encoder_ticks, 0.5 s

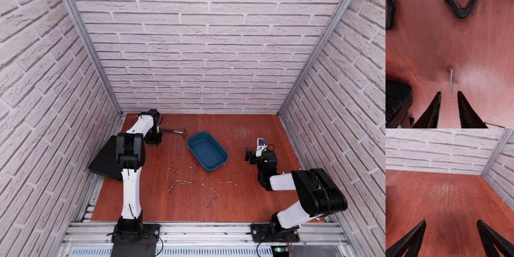R joints 6 90 20 50 10 -1, 386 -297 91, 93 -9 -36, -6 -99 10, 89. L joints -3 134 111 -67 -4 -2, 456 289 30, 0 7 -100, -3 -100 -7, 28. Camera -115 71 882, 64 -1 -77, -1 -100 1
2114,3076,2275,2614,2163,2031,89,2008,3575,3316,1286,1998,2025,28

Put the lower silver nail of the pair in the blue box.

2114,3076,2275,2614,2163,2031,89,2006,3593,3310,1307,1998,2036,28
